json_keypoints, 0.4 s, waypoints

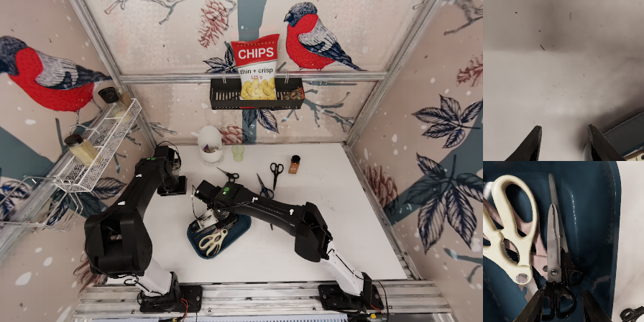R 252 159 76, 13 22 -97, 83 50 22, 34. L 350 324 123, 22 0 -98, 7 -100 2, 43. Camera -51 62 796, 64 0 -77, -1 -100 -1
{"right": {"points": [237.2, 131.7, 192.0, 229.6, 144.8, 69.9, 274.9, 172.2, 82.1]}, "left": {"points": [324.5, 323.8, 240.4, 352.8, 292.2, 123.7, 348.2, 355.3, 122.7]}}

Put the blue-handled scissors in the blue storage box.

{"right": {"points": [298.7, 73.2, 243.1, 285.3, 98.0, 121.9, 351.0, 95.7, 132.4]}, "left": {"points": [324.6, 323.7, 240.3, 352.8, 291.9, 123.7, 348.1, 355.5, 122.7]}}
